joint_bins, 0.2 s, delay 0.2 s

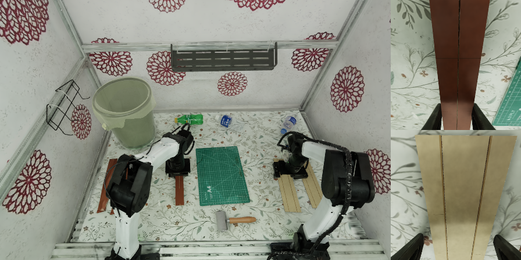R joints -11 106 61 -45 0 -4, 302 -364 13, 2 0 -100, -12 -99 0, 87. L joints -29 117 86 -62 1 -29, 322 126 53, -4 1 -100, 0 -100 -1, 35. Camera -104 68 878, 64 -3 -77, -7 -100 -2

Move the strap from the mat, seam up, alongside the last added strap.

128 128 128 128 128 128 238 143 121 117 133 128 145 78
